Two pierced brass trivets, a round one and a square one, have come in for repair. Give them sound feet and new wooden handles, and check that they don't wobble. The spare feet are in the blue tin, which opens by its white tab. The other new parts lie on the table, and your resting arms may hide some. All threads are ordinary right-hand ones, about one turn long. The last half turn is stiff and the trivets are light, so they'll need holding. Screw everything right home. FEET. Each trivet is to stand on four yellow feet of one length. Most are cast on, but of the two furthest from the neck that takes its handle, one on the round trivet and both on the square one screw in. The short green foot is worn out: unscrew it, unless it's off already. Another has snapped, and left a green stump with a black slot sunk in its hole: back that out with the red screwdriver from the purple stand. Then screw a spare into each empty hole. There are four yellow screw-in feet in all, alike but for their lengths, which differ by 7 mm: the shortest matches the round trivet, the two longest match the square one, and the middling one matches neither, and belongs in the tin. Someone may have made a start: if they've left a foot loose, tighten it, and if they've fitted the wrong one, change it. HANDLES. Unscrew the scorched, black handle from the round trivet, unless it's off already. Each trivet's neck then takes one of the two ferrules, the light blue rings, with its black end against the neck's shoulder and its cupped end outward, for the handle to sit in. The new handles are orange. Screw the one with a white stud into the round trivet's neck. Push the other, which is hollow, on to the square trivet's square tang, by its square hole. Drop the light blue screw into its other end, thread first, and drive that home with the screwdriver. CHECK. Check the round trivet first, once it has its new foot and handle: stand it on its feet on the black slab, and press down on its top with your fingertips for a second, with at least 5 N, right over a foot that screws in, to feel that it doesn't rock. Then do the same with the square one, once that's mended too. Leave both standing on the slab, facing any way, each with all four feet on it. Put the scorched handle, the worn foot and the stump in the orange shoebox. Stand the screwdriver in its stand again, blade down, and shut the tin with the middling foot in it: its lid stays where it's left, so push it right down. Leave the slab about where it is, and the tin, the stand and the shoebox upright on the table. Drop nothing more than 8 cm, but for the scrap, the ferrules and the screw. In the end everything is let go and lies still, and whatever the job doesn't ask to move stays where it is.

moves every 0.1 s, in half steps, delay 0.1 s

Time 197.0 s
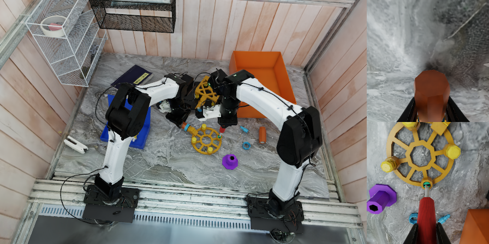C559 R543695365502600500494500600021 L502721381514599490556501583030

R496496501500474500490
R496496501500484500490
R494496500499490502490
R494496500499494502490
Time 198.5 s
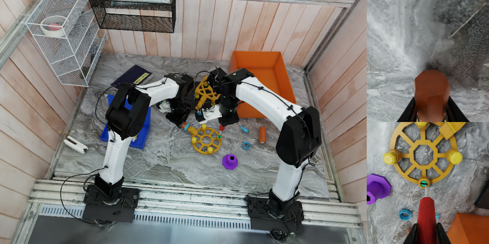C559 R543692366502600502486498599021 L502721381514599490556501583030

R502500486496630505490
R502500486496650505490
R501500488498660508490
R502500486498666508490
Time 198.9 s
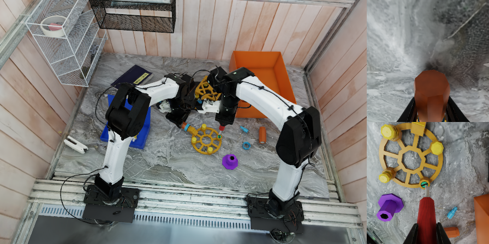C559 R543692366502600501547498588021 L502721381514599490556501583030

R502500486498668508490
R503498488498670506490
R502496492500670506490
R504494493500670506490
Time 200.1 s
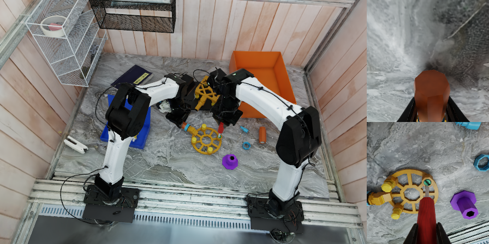C559 R542694364499600498580499440021 L502721381514599490556501583030

R504490499506504502490
R504492499
R504498501
R504502501
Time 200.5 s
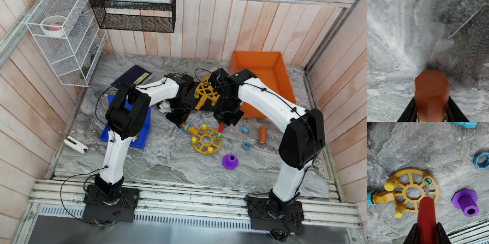C559 R542692364498600500578502438021 L502721381514599490556501583030

R501504502
R503502503
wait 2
R505504506
R507508510499498496490
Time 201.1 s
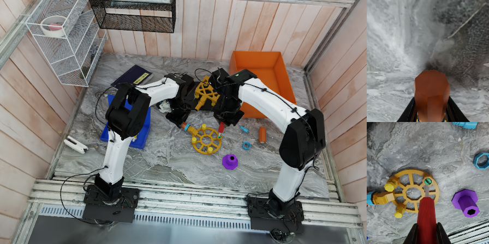C559 R543692364498600501578502438021 L502721381514599490556501583030

R506508508
R504506507
R500512506
R500516506
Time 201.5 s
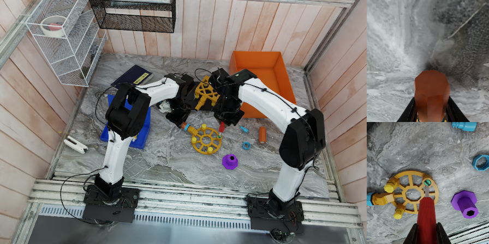C559 R543692364499600501579501439021 L502721381514599490556501583030

R501520504
R501524504
R501528502
R501526504
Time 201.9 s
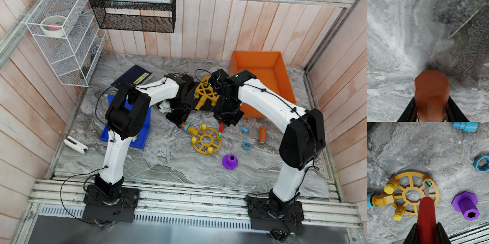C559 R543693365499600502579502439021 L502721381514599490556501583030

R501522502
R501518502
R501516502
R501514502
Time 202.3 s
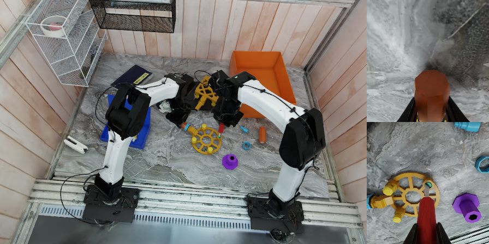C559 R543695365499600502579502439021 L502721381514599490556501583030

R501514502
R501514502
R501514502
R502512501
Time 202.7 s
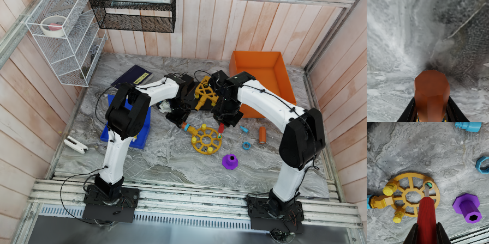C559 R543695365499600502579502439021 L502721381514599490556501583030

R502512501
R502510501
R502510501
R502510501
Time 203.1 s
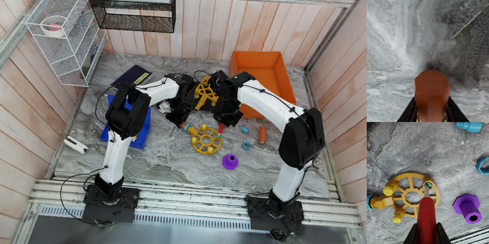C559 R543695365499600502580502439021 L502721381513599490556501583030

R502510501
R502510501
R502510501
R502510501
R502510501
R504504501
R505500504
R505500504
R506500502
R504500501499496498490
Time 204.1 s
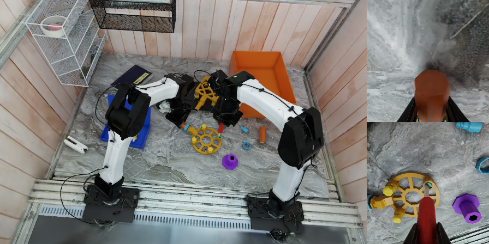C559 R543695365499600501580501440021 L502721381513599490556501583030

R502502501499490498490
R502502501499486498490
R500502500499482498490
R502502501499494498490
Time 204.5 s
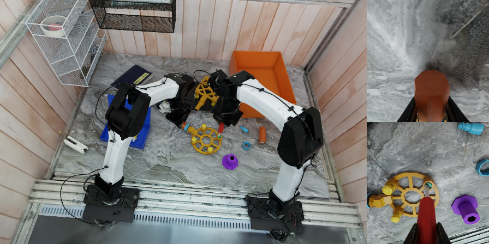C559 R543695365499600500583501444021 L502721381513599490556501583030

R504502501499506498490
R506502500498518499490
R508502500500524500490
R510502501500530500490
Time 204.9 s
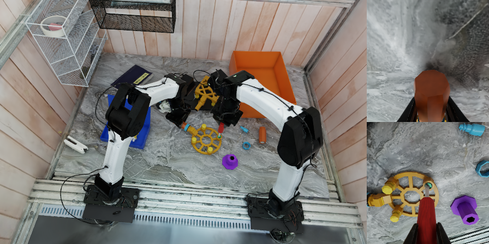C559 R543695365499600500582501442021 L502721381514599490556501583030

R512504501500532500490
R508506500499514498490
R506510500499496498490
R506510500499492496490
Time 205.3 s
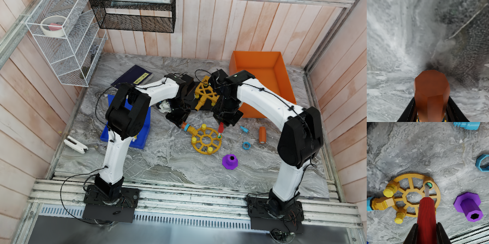C559 R543695365499600500577501437021 L502721381514599490556501583030

R504510499501494496490
R506510500
R507510498
R507510498
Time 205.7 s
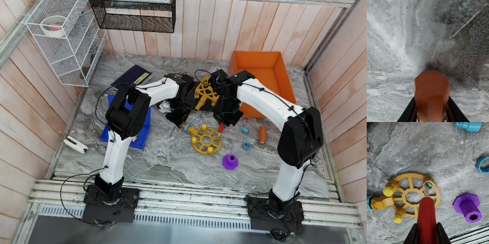C559 R543695365499600500579501439021 L502721381514599490556501583030

R507510498
R507510498
R507510498
R507510498
R507510498
R507510498
R507510498
R507510498
R507496498
R507484498
R507472498
R504460501
R504462501
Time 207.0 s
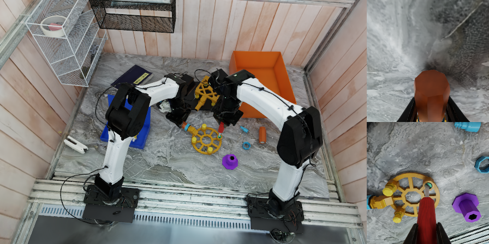C559 R543694366500600499579499439021 L502721382515598491557499582030

R502464499
R502472494 L497500497
R500474494 L497500497
R499476498 L497500497
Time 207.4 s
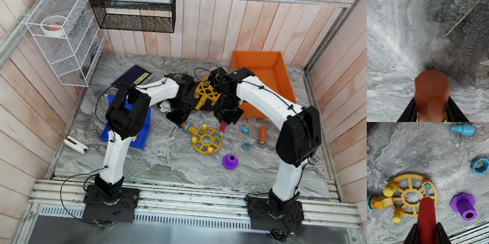C559 R544692366502600499579498439021 L502721382515598491558499582030

R498480499 L496500499
R498486499 L496500499
R499488498
R498490499
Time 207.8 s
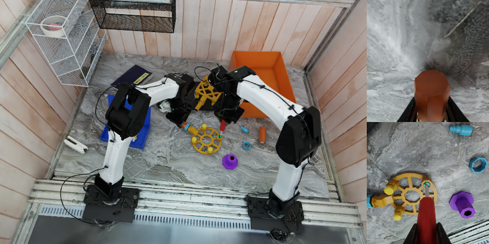C559 R544691366502600499579498439021 L502721382514599490557500582030

R498490499
R498494499
hold
hold
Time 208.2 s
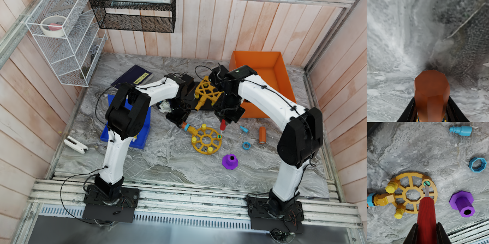C559 R544690366501600500579500439021 L502721382514599490556500583030

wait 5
R496512499500504500490
R494520498500510500490
R494524498500512500490
R496520499500510500490
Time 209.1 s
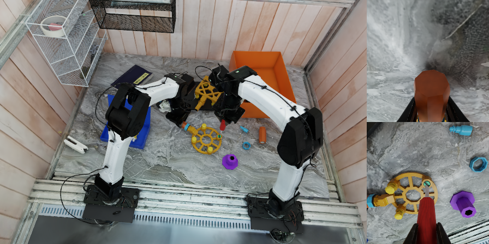C559 R544691366501600500577499436021 L502720382514599491556500583030

R496512501502506501490
R496512501
R496516499
R497518497
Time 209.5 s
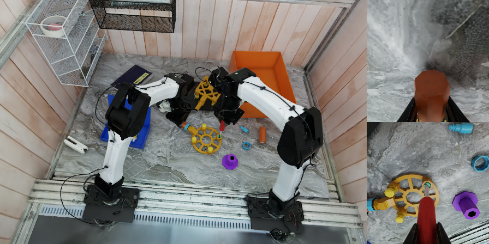C559 R544693366501600501576500435021 L502720382514599491556500583030

R497518497
R496518499
R496516501
R496512499
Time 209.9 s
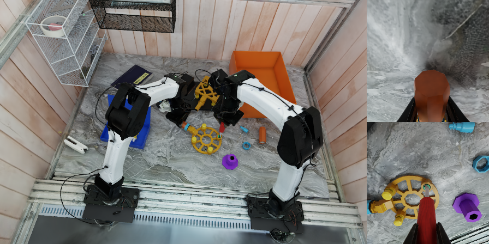C559 R544695366501600501576500434021 L502720382514599490556500583030

R496512499
R496512499
R497512497
R499512498
R499512498
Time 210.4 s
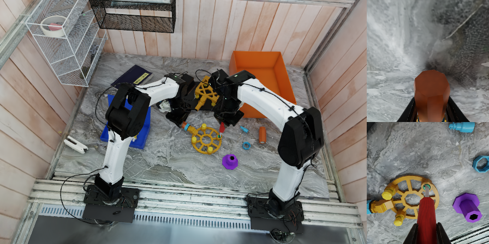C559 R544695366500600501575501434021 L502720382513599490556500583030

R499512498
R499512498
R498512499
R498510499
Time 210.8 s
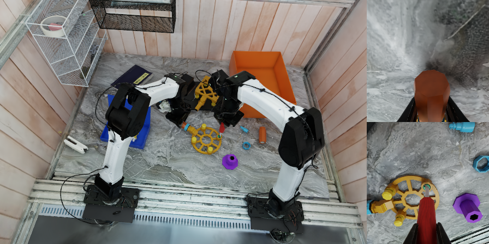C559 R544695365500600502575501434021 L502720382513599490556501583030

R498510499
R498510499
R498510499
R500510500
R500510500
R500510500
R498510499
R500510500
R496504501
R493500502
R493500502
R493500502
R493502502496494501490
R491502502496488501490
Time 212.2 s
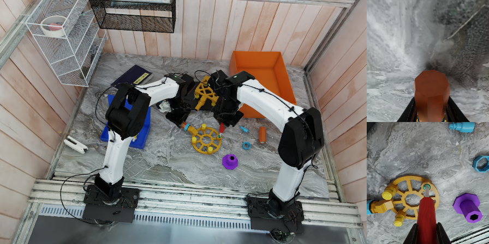C559 R543695365501600502575500434021 L502720382514599490556501583030

R490502499498482501490
R490502499498478499490
R494502500498490501490
R498502501498504501490
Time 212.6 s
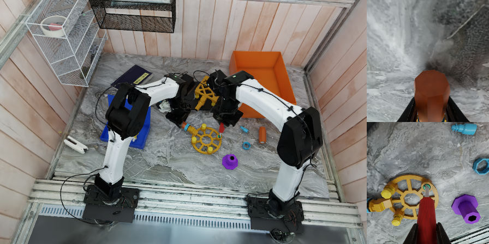C559 R543695365502600502579499439021 L502720382514599490556501583030

R499502502497514503490
R501502502499522504490
R504502501499526504490
R506504502499528504490
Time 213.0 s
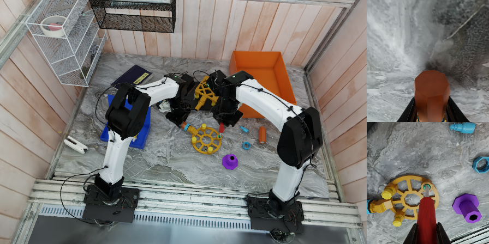C559 R543695365502600502575499434021 L502720382514599490556501583030

R501506502498510501490
R498510501498490501490
R498510501498486501490
R499510502498490501490
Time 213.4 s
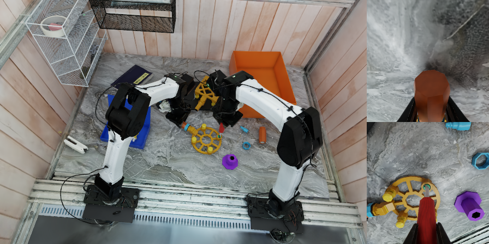C559 R543695365502600502573499432021 L502720382514599490556501583030

R499510502498494501490
R499510502
R499510502
R499510502
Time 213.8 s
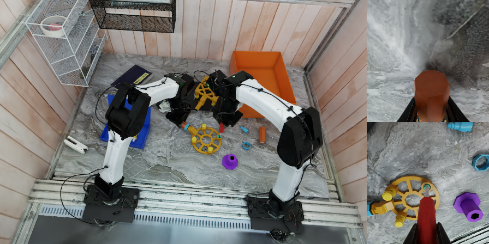C559 R543695365502600502574499433021 L502720382514599490556501583030

R499510502
R499510502
R499510502
R499510502
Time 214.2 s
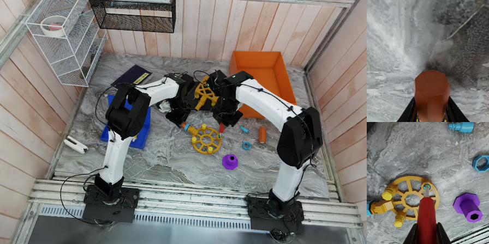C559 R543695365502600502575499434021 L502720382514599490556501583030

R499510502
R499510502
R499510502
R499496502
R499484502
R499472502
R499460502
R499460502
R502462501
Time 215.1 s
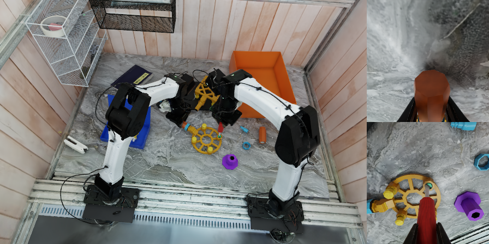C559 R542694366501600500575499434021 L502720382515598491557499582030

R507468498 L495500494
R509470497 L495500494
R509470498 L495500494
R509470498 L495500494
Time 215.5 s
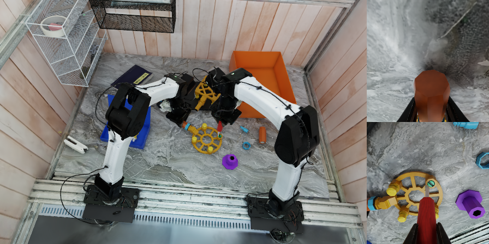C559 R541693366500600500575499434021 L503720382515598491557499582030

R508474500 L495500494
R509482498 L495500494
R507488498 L495500494
R504490499 L495500494
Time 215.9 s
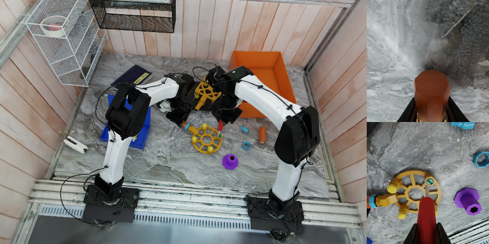C559 R542691366501600499575499434021 L503720382515598491557499582030

R503490503 L497500497
R503490503 L497500497
R501490502
R501492502
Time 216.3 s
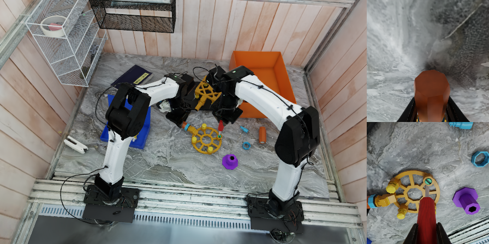C559 R542690366501600500575499434021 L502720382514599490556500583030

R499496502
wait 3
R503510503502506499490
R508520502505510497490
R508520502505510497490
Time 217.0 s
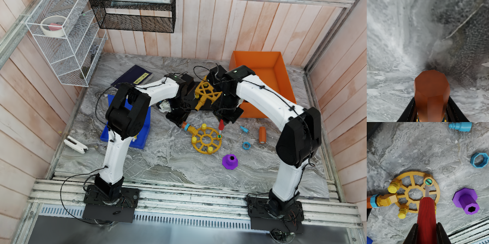C559 R542690366501600502575500434021 L502720382514599490556500583030

R506518500503508497490
R501512502502506499490
R500510500
R501510498
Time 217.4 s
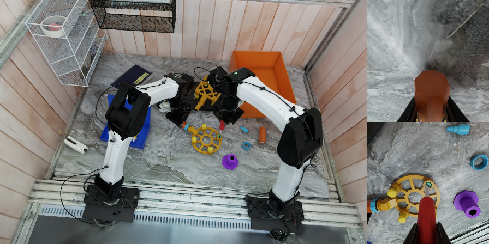C559 R543691366502600503574500432021 L502720382514599490556500583030

R501510498
R502510499
R501506498
hold
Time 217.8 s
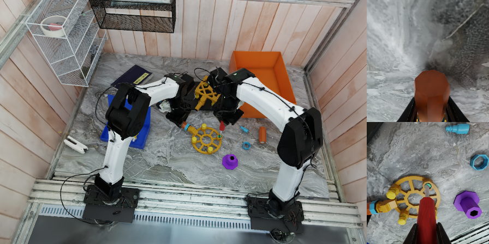C559 R543692366503600503572500431021 L502720382514599490556500583030

hold
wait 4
R501504498
R499506496
R499504496
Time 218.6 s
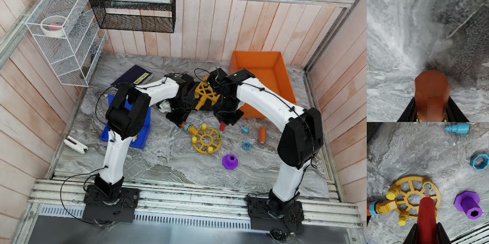C559 R544693366503600503572500431021 L502720382514599490556500583030

hold
R498504501
R498508501
R498512499
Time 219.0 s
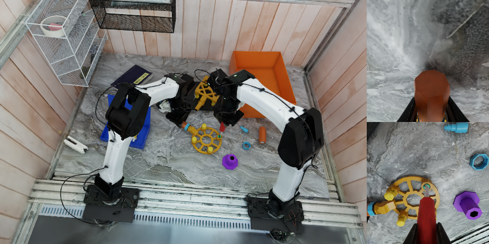C559 R544693365503600503572500431021 L502720382514599490556500583030

R498514501
R498514501
R497512503
R497512503
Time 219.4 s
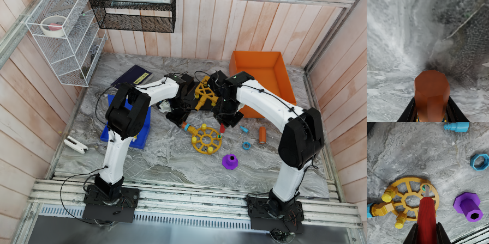C559 R544695365503600503572500431021 L502720382514599490556501583030

R497512503
R498512501
R498512501
R498512501
R498512499
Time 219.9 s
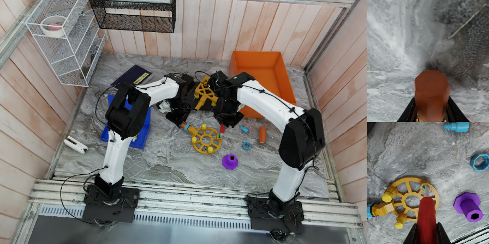C559 R544695365503600503572500431021 L502721381514599490555501583030

R498512499
R498510499
R498510501
R498510501
R498510501
R498510501
R498510501
R498510499
R498510501
R498510501
R497506503
R494500505
R494502505
R494502505
R493502502500494500490
R493502504500488500490
R491502503500484500490
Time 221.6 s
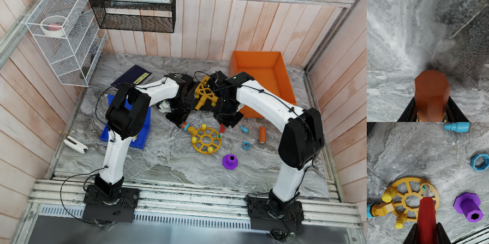C559 R544695365503600503573500432021 L502721381514599490556501583030

R489504503500480500490
R493504504499490502490
R495504503499504502490
R497504503499514504490
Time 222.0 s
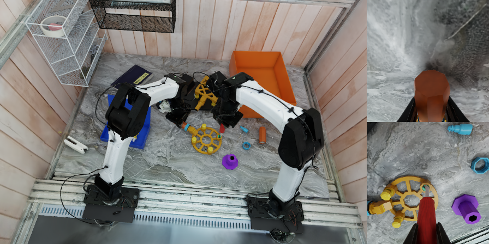C559 R544695365504600503576499435021 L502721382514599490556501583030

R499504504499522504490
R501504502499526504490
R503504503499530504490
R499508504499510502490
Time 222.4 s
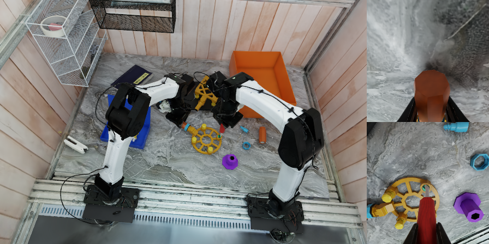C559 R544695365504600504570500428021 L502721382514599490556501583030

R495512503498490501490
R495512503498486501490
R496512505498490501490
R497512503498494501490
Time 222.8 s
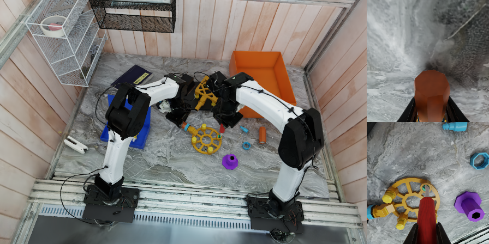C559 R544695365504600504571500430021 L502721382514599490556501583030

R496512505
R497512503
R496510505
R497512503
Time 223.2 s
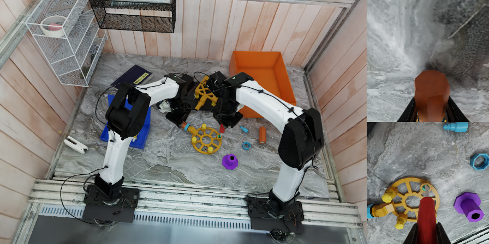C559 R544695365504600504572500430021 L502721382514599490556501583030

R496512505
R496512505
R496510505
R497510503
R496510505
R496512505
R496498505
R496486505
R496474505
R497462503
R497462503
R499464502
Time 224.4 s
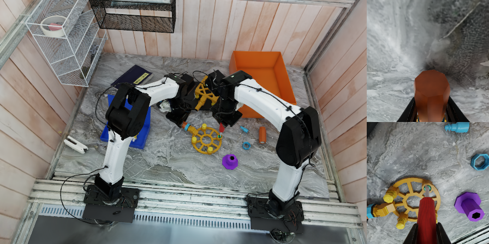C559 R543694367504600503571499430021 L503721382515598491558499582030

R504468495 L497500497
R504472493 L497500495
R504472493 L497500497
R504472493 L497500497
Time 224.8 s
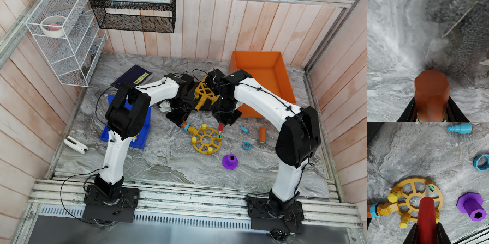C559 R543693367504600503572500430021 L503721382515598491558499582030

R504474495 L497500497
R502480494 L497500497
R500486494
R499490496
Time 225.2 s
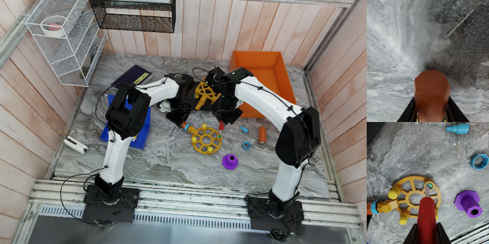C559 R543691366504600502572499431021 L502721382514599490557500582030

R500490500
R499490502
R499490502
R498492501
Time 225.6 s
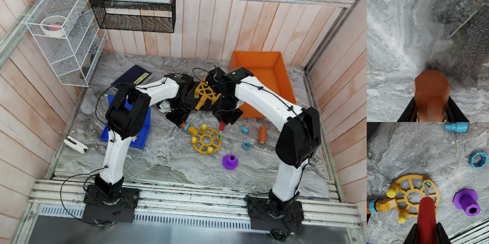C559 R543691366503600502573499431021 L502721382514599490556501583030

R499496502
hold
hold
hold
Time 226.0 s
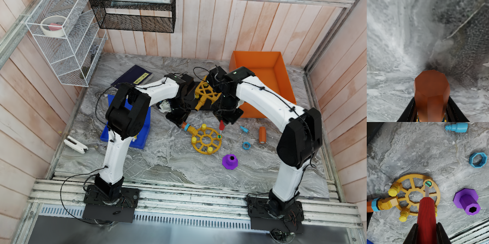C559 R543690366503600503573500431021 L502721382514599490556501583030

R500510500496496505490
R502520499491490510490
R502520499491490508490
R503518497493494504490
R499516496495496503490
